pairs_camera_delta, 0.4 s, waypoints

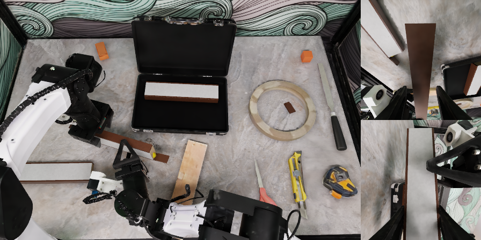R -139 76 771, -25 -84 48, -13 -46 -88, 58. L -208 38 776, 12 47 87, 35 -84 41, 54. Camera 840, 0 -45 -89

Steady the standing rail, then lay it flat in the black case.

R: grip=-40 | L: position x=+0 y=-1 z=-2 rotation rx=+0.5 ry=+0.3 rz=-0.1 grip=+1
